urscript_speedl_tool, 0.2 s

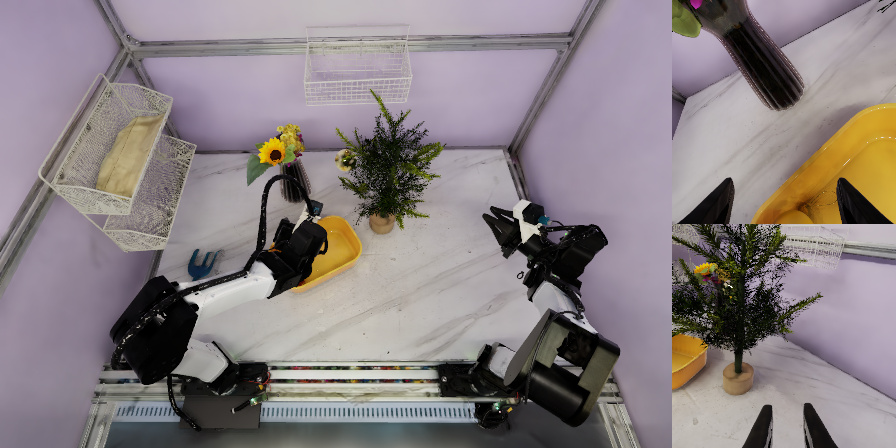R 340 674 444, -64 4 77, 75 -18 64, 19. L -116 763 476, -10 47 87, 89 43 -13, 65. Camera 908, -2 85 53, 100 3 0

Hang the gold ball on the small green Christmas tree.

speedl(in_tool([0.000, 0.000, 0.000, 0.00, 0.00, 0.00]), a=5) # right
rq_move(201) # right
speedl(in_tool([-0.068, -0.005, -0.017, 0.13, -0.78, -0.84]), a=5) # left
rq_move(76) # left
